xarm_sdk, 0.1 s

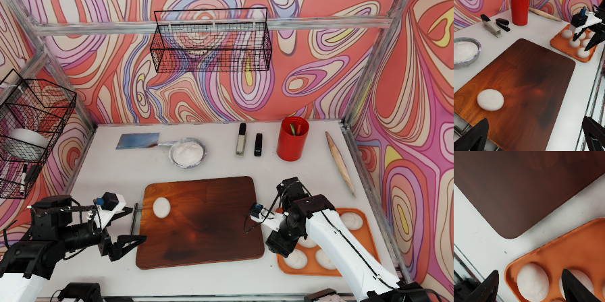R 192 -209 88, 8 22 -97, 86 -51 -4, 70. L 175 181 203, 47 -73 -50, -80 -59 11, 98. Camera -100 -99 854, 63 5 -78, 4 -100 -4
right.set_servo_cartesian([191.5, -208.8, 88.2, -177.5, -13.5, 59.0])
right.set_gripper_position(601)
left.set_servo_cartesian([175.4, 180.8, 202.7, 167.9, -59.2, -43.1])
left.set_gripper_position(848)

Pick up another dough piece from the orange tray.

right.set_servo_cartesian([173.2, -233.9, 87.3, -178.2, -15.0, 68.1])
right.set_gripper_position(604)
left.set_servo_cartesian([175.6, 180.8, 202.6, 167.9, -59.3, -43.1])
left.set_gripper_position(847)
